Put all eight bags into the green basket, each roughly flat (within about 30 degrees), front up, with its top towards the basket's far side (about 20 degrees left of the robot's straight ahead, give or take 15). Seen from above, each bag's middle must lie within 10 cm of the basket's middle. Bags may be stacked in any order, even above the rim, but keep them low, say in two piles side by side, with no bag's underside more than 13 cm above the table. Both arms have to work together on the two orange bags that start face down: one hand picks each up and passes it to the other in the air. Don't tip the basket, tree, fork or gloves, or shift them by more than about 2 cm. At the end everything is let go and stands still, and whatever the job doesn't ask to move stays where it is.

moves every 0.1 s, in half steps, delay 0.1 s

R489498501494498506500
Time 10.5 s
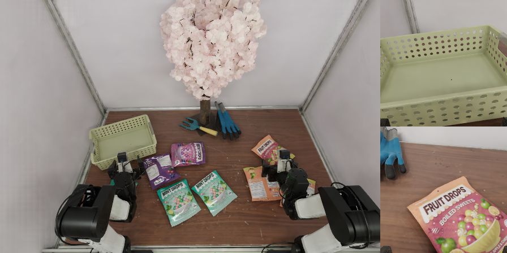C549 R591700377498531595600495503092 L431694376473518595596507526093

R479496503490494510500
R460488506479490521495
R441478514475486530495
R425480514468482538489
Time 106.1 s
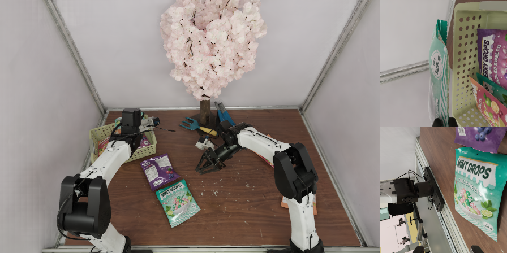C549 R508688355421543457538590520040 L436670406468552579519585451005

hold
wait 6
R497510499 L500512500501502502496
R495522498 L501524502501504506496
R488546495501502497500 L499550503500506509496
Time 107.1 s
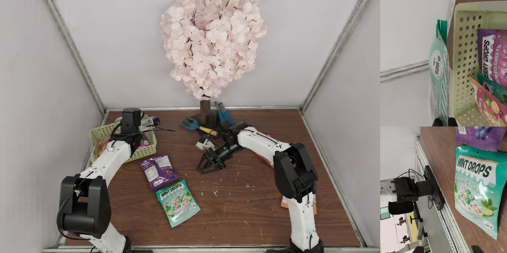C549 R508688355420543457538590520040 L436670407468552580519586452005

R482566492 L499576503499508510496
R477578492 L498592501498506508496
R473584492503500496500 L498590505498504505496
R468588492 L498572508
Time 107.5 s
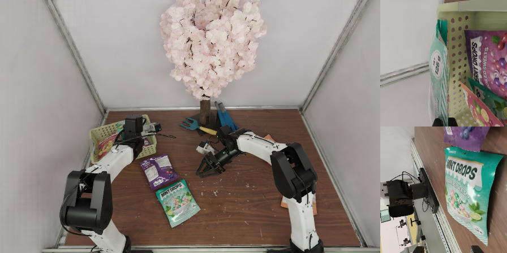C549 R508696354420543458539590518040 L436681407468552579514585450005

R470590491504498495500 L498556508505502502496
R475588496504498495500 L497538504507502501496
R480588497505500497500 L497526499506502499496
R484578495504500495500 L498518496496502497530
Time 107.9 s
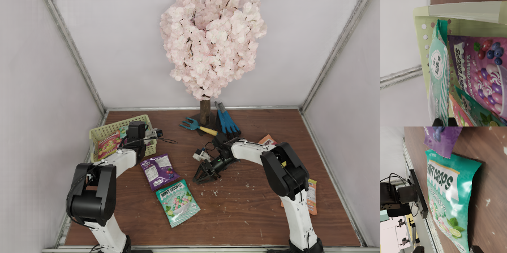C549 R504709353420542457539590518040 L436690408468551580513586450005

R484570493504500495500 L498518492487502493530
R474546489504500495500 L500524488471502489520
R466532484504500495500 L504530482456502483500
R460528477503500494500 L508542473445502478500
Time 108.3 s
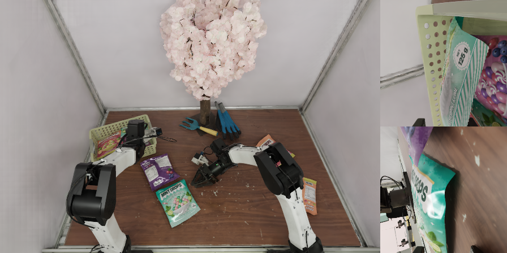C549 R502714353419541458537591518040 L435687410469555578516584447034

R458528473502500492500 L510560460434502475500
R457528471503500489500 L511576449426502474500
R455528472503502489500 L513582440422504474500
R461528476504502486500 L513580433421504473500
